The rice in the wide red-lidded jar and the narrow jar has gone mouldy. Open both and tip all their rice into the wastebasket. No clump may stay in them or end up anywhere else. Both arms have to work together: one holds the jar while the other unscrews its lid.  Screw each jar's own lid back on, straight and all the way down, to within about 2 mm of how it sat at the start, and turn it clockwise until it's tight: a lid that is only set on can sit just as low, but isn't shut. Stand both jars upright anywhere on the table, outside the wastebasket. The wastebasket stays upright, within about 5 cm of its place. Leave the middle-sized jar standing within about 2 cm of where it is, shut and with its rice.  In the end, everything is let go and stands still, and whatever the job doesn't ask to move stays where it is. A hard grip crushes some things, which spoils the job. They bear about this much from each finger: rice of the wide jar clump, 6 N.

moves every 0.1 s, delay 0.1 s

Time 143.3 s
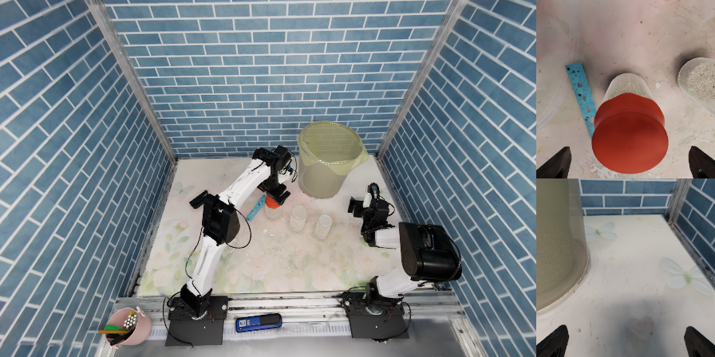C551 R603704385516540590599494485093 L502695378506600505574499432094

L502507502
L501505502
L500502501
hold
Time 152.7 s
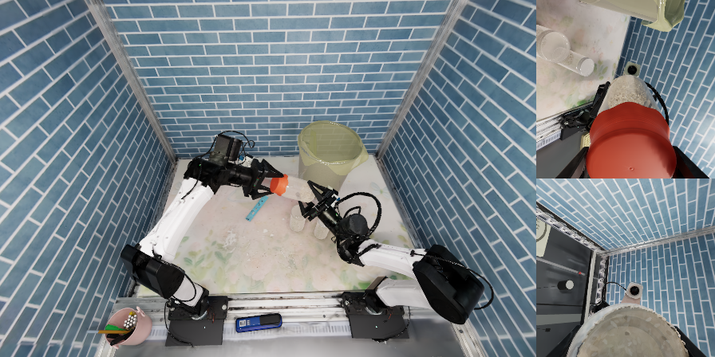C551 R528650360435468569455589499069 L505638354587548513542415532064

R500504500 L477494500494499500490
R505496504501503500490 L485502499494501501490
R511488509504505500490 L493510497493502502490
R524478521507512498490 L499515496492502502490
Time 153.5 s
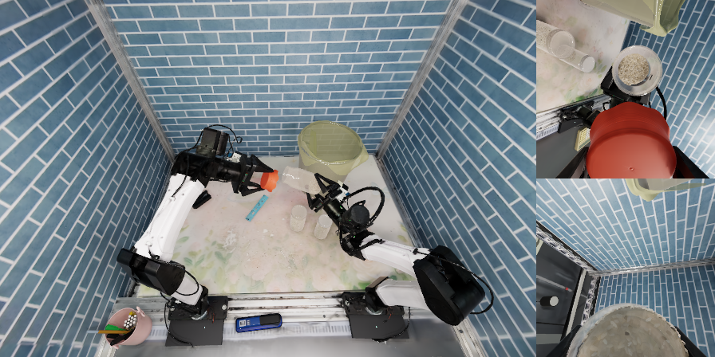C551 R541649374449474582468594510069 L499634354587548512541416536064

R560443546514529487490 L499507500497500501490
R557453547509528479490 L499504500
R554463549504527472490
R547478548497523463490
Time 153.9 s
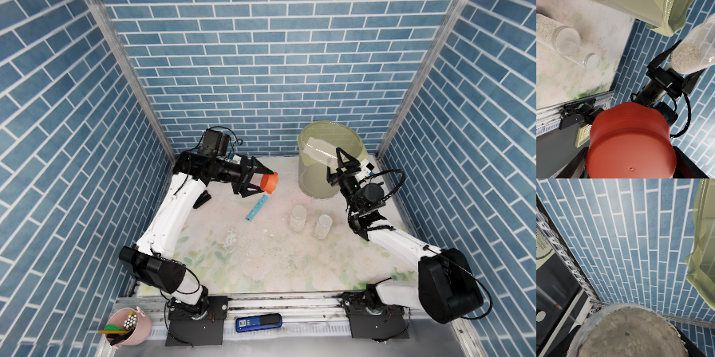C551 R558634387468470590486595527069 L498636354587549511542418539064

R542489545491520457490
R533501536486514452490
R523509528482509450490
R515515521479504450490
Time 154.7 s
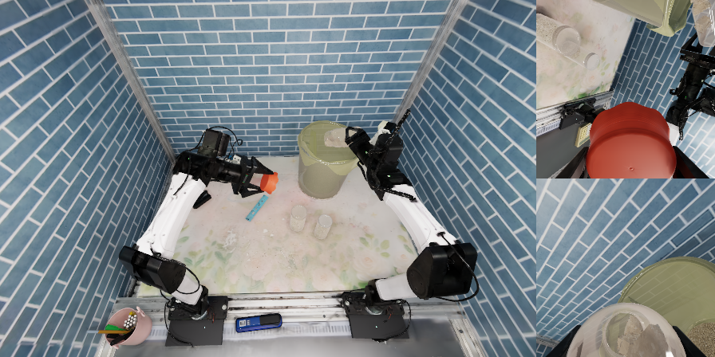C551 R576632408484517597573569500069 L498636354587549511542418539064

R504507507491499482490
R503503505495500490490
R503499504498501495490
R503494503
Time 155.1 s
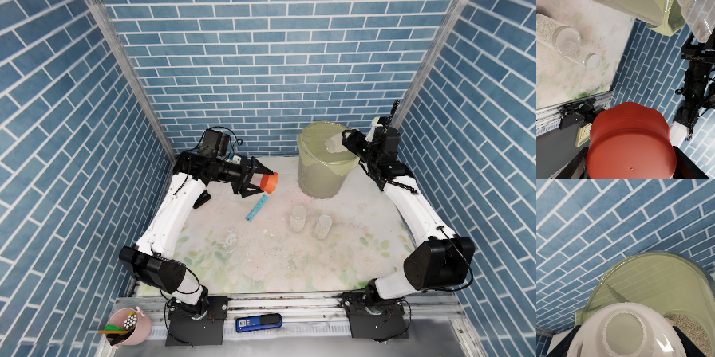C551 R576635409484528595582557497069 L498636354587549511542418539064

R503490503503502499490
R503487504504502500490
R502488504504502501490
R502491503503501501490
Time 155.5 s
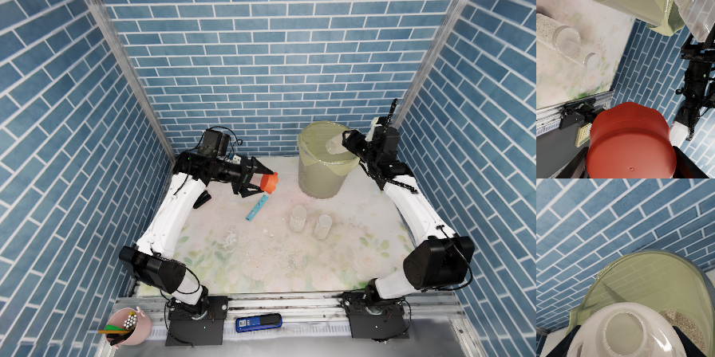C551 R577635409486529595583556496069 L498636354587549511542418539064

R501494502
R500497502
R500498501
hold
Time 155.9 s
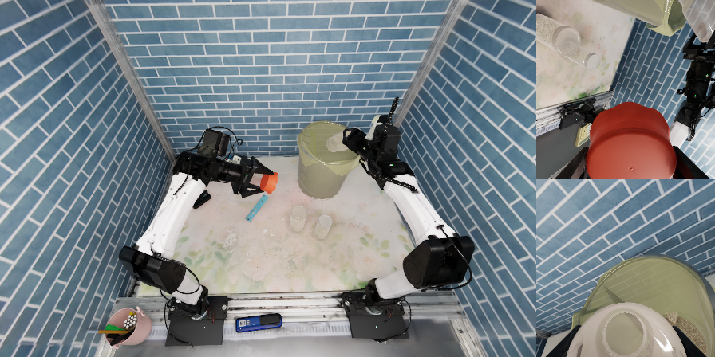C551 R577634409486528595583556496069 L498636354587549511542418539064

hold
hold
hold
hold
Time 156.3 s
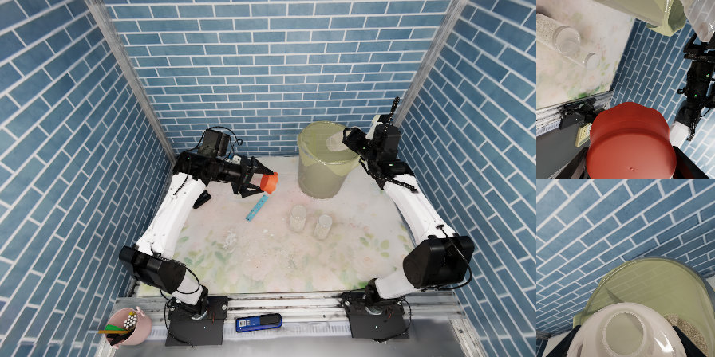C551 R577633410486527595583556496069 L498636354587549511542418539064

R495494497502499508490
R490488494504497515490
R480479485507494528490
R471473475509490538490
R461474459509486546490
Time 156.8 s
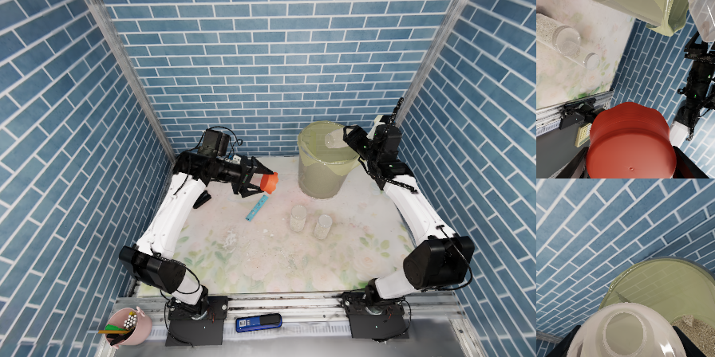C551 R575632409482522596573568498069 L498636354587549511542418539064

R454473449511483550490
R448487442509480550490
R448500441508478549490
R451513443505478546490
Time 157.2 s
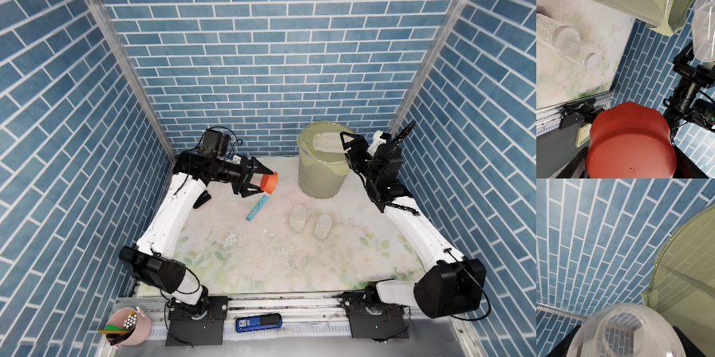C551 R564630394465503593534593510069 L498636354587549511542418539064

R453518444504477544490
R454516445504477541490
R456512445505478540490
R457508448503479536490
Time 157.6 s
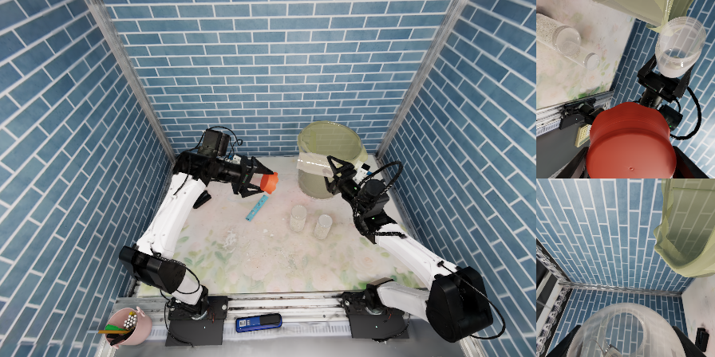C551 R548644379448488584492599509069 L498636354587549511542418539064

R459507450502481533490
R464506461500485526490
R469510469497488520490
R481504480498493513490
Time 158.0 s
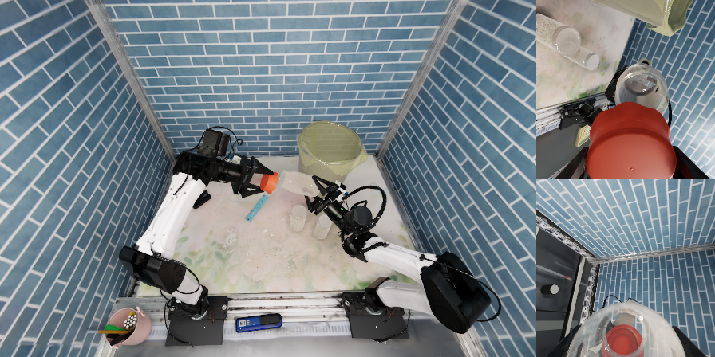C551 R531651363435473571462592500069 L498636354587549511542418539064

R490501487499496508490
R498501494500499504490
R500504496
R499508497 L505504504499500498490
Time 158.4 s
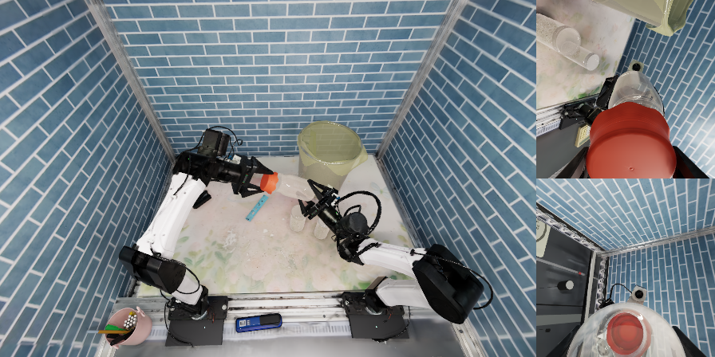C551 R529649361435467569454589499069 L498636354587549511542418539064

R499509497 L511508507498501496490
R498510497 L517512506496500497490
R498511497498500498490 L523517502493500498490
R498510498498500498490 L525516499492499499490
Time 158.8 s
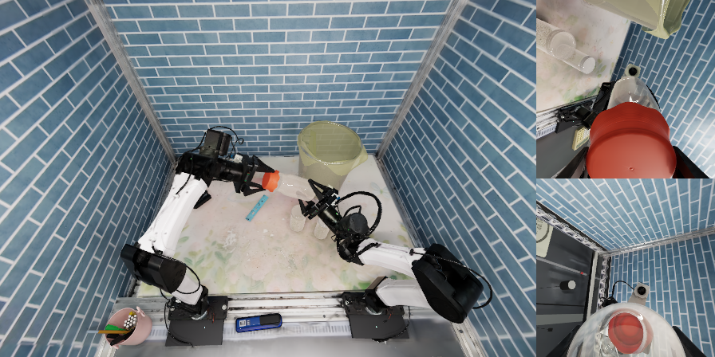C551 R529649360436467569454589499069 L501637356588546511539417539064

R499506499 L524515498493498499490
R499502499 L519514500496498500490
R499501499 L515513501499499501490
R499501499 L509511502503500502490
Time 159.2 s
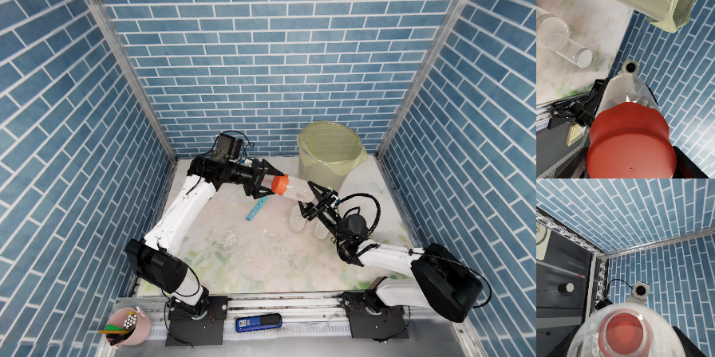C551 R529651360436469571454589498069 L507640355589545508538418543064

R498500498 L507511502506501503490
R498500498 L506508499510502503490
R498499498 L505505496513503504490
R498499498 L505504496511502504490
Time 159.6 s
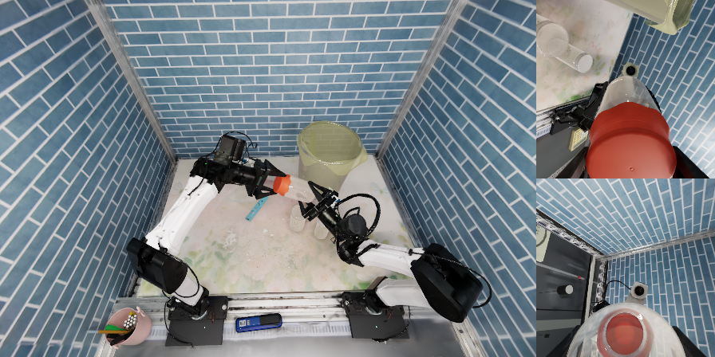C551 R529652361437470572455589498069 L509642356588547510540417538064

R497496497 L504502494509502503490
R497496497 L504501494506502501490
R497497497 L504502494505502501490
R497497497 L504502494504502501490
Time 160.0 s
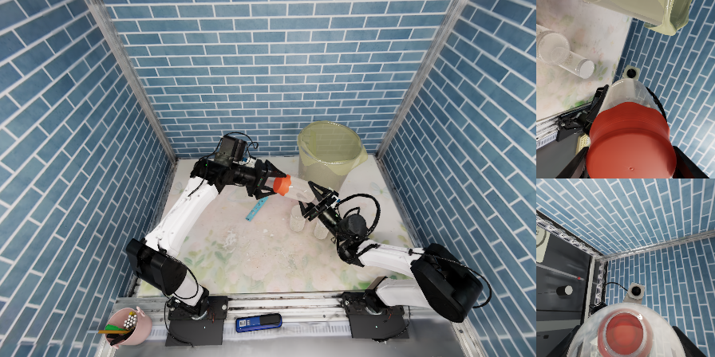C551 R529652361437470572455589498069 L509642356587548511542415533064

R497497497 L504502494503501501490
R498497497 L504503495
R498498498 L504503496
R498498498 L504503496
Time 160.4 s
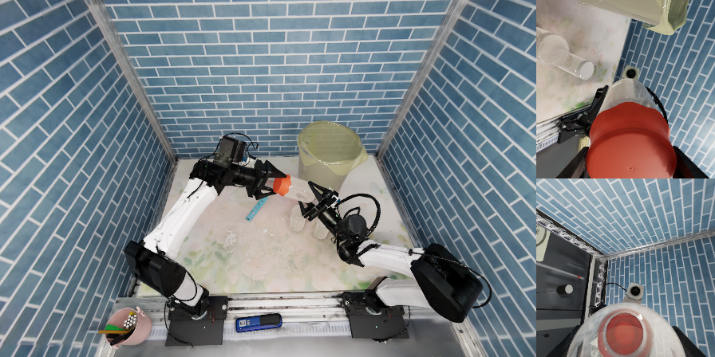C551 R529652361437470571455589498069 L509642356587547513542415532064

R498499499 L504504497
R498499499 L504504497
R498499499 L505502497515509500490
R498499499 L505501497530517499490
R498499498 L504500496548526499490
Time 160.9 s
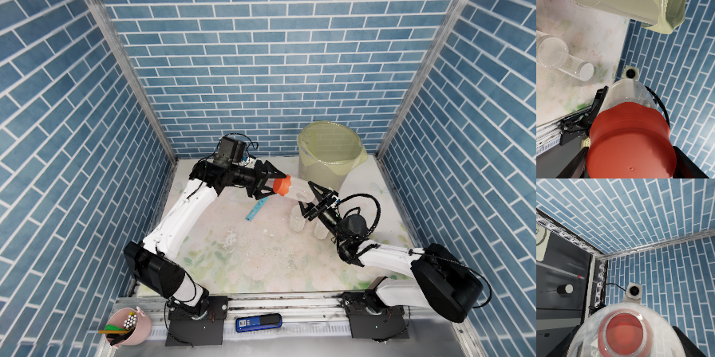C551 R529652360436469571455589498069 L509642355587547513543413525064

R498499499 L504499495559533499490
R498498499 L503499495566537500490
R499498499 L502498496570538500490
R499498499 L501498496568536500490
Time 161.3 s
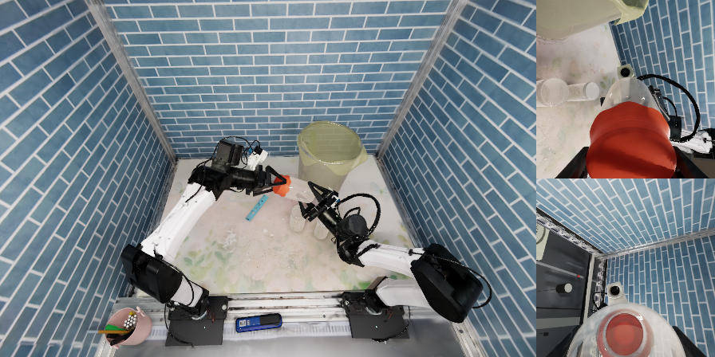C551 R529652360436470570455590498069 L508642355590542512544416467064

R499498500 L501498497565534500490
L501499498552527500490
L500500500541521500490
R500502501 L500502501525514500490
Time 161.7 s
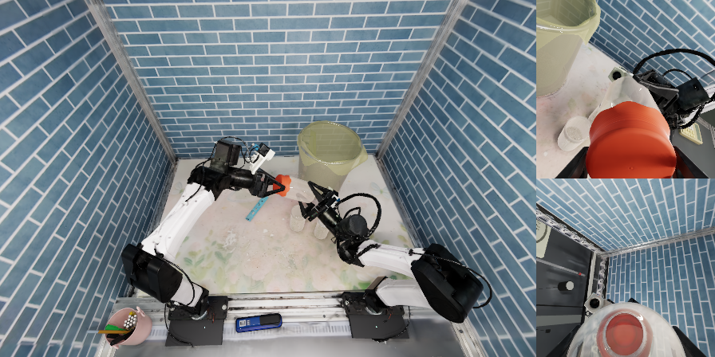C551 R529651360435468569455589499069 L508641355592538507526454415064

R500503502 L501503502515509499490
R500503502 L501503502508505499490
R500503502 L501502502507504500490
R500503502 L501502502507504500490
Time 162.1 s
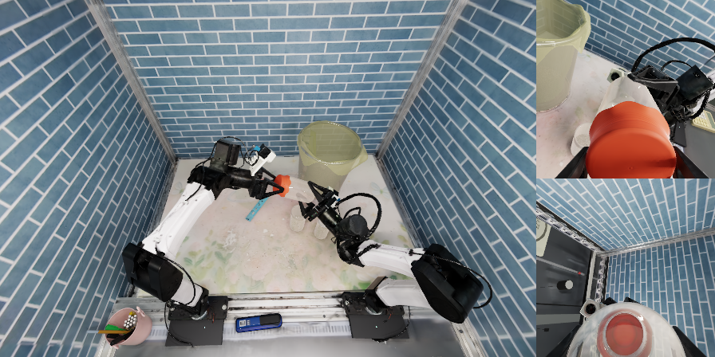C551 R529651360436468569456590500069 L508641355592538506522460411064

R500503502 L501502502507504500490
R500503502 L501502502507504500490
R499502501 L501501501507503500490
L501500500507503500490
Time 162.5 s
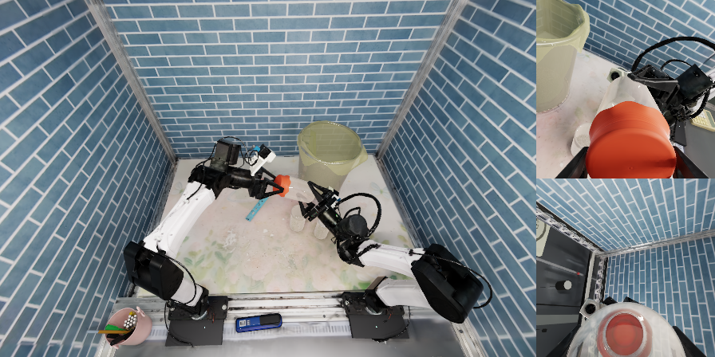C551 R529651360436469570457590501069 L508642355593537505521460411064

R499501501497499501490 L501499500506502500490
R500501501497499502490 L501499500506502500490
R500501501497499502490 L502498501506502500490
R500500501497499502490 L502498501506501500490
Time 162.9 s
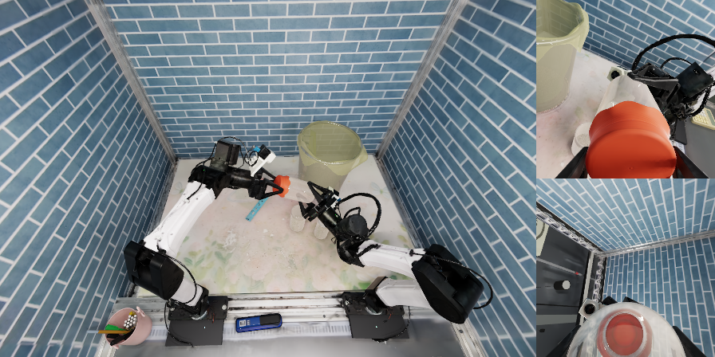C551 R529651360435469570458591501069 L508642355593538504520461410064

R500500501498499502490 L502497501505501500490
R500499501498499502490 L502497501505501499490
R500499501498499503490 L502496501505501499490
R500499501498499502490 L502496501506501499490
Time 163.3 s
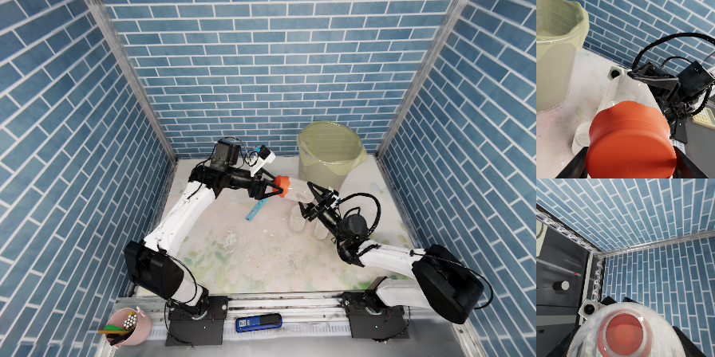C551 R529652360435470570458591500069 L508642355592538504520461410064

L502496500506501499490
R501499500499499502526 L502496500506501499490
R501498500499500502526 L503495500506501499490
R501498500500500502522 L503495500505501499490
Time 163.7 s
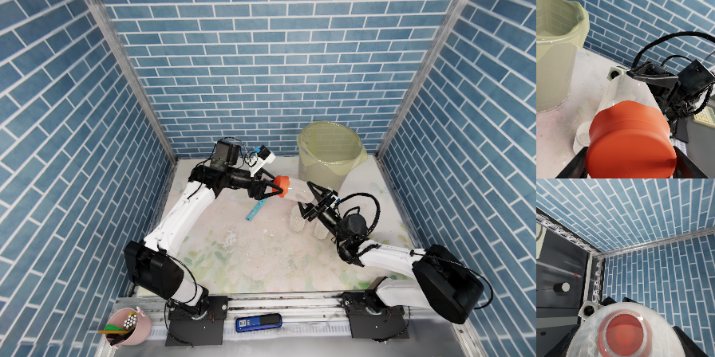C551 R527652360434472569453588491092 L509642355593537504516471406064

R505497500506504497500 L498499501494497500490
R506498500508505494500 L496501501489495500490
R506499500509506494500 L496501500488495500490
R505499500508506494500 L497501499488495500490
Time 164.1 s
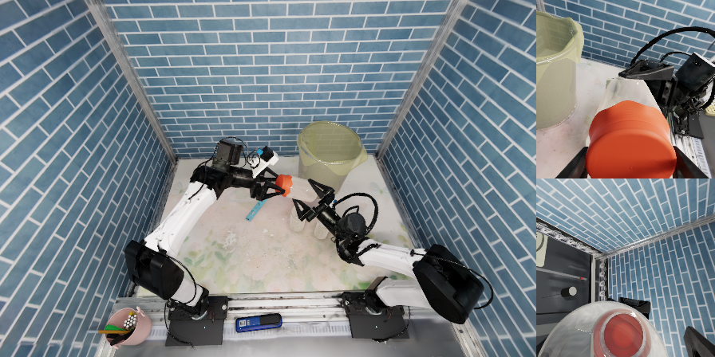C551 R527652360433471569451587489093 L510641355593537505515476404064

R508504495507505494500 L495500498487496500490
R511512492504504493500 L493499497487496500490
R519518483502503494500 L488498497486495501490
R524518476501502495500 L485495496486495502490
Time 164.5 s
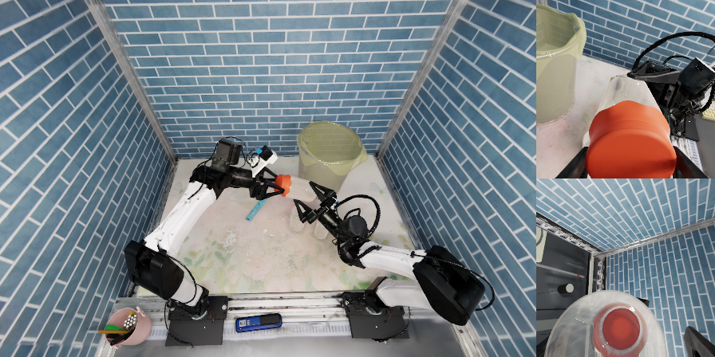C551 R529653358433471569454588493093 L509642356593537505517470406064

R525521473501501492500 L482499504486492505490
R521522473500499490500 L481501512487489509490
R511525481499496482500 L483518527486485517490
R502531488498494476500 L484537540484482524490
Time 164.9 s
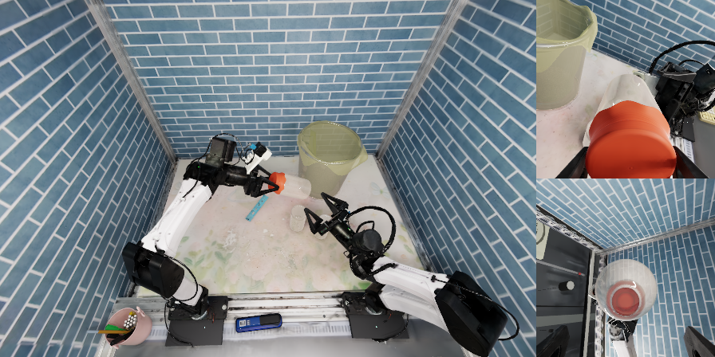C551 R539656348433471568456590495093 L503640360590543511528465411064

R495534497497493469500 L484554548483481532490
R490536501495491464500 L481563549483480537490
R491530502496490462500 L481567543484482540490
R493524501497488461500 L480570535485483543490
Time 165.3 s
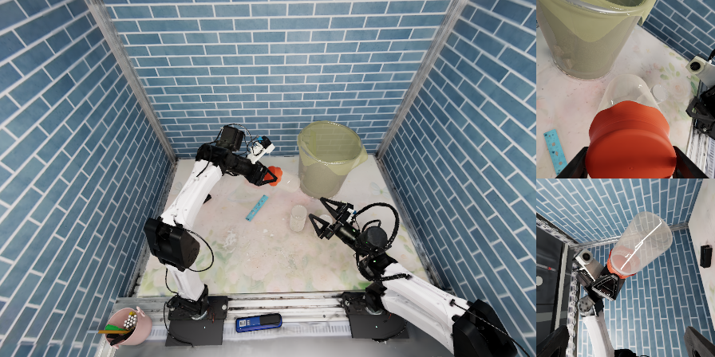C551 R539661348424491565481598492093 L500655378570569518553467422064

R496527498497487461500 L487575519485486545490
R498529496496486460500 L491580507485487546490
R502532495496486460500 L496579494486489543490
R505531494495485460500 L500575488488490540490
